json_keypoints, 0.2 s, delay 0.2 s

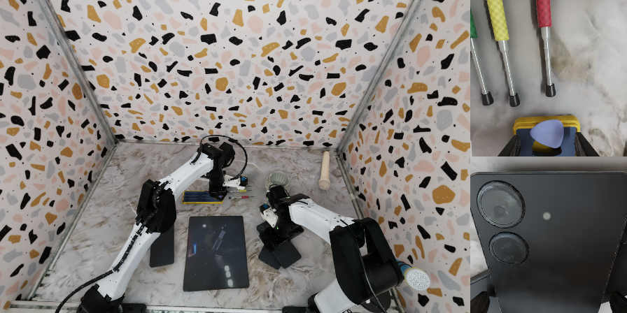R 234 -216 26, 0 0 -100, 51 -86 0, 100. L 423 1 33, -1 -14 -99, -100 -4 1, 46. Camera -99 -40 831, 68 -1 -74, 1 -100 3
{"right": {"points": [234.3, -215.6, 146.5, 203.6, -164.5, 26.4, 265.2, -267.1, 26.6]}, "left": {"points": [423.8, 18.3, 151.9, 390.0, -0.1, 33.5, 456.0, 2.3, 32.7]}}

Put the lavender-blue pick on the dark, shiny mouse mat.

{"right": {"points": [234.5, -215.5, 146.5, 203.5, -164.5, 26.4, 265.4, -267.2, 26.7]}, "left": {"points": [422.6, 17.4, 139.2, 389.8, -0.1, 20.3, 456.1, 2.6, 20.2]}}
